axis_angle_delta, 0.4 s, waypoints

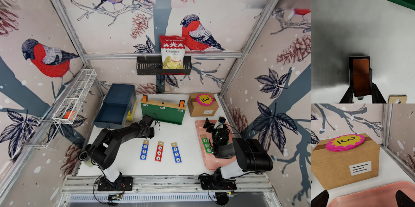R 362 -353 127, 97 -20 -15, -22 -97 -9, 96. L 310 103 38, 32 -24 -92, -5 -97 24, 23. Camera -116 61 899, 64 0 -77, -1 -100 -1

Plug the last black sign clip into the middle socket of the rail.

right position: 0.0 0.0 0.0
left position: 0.1 0.0 0.0; rotation: -0.20 -0.61 0.77 0.2; gripper: 3.9
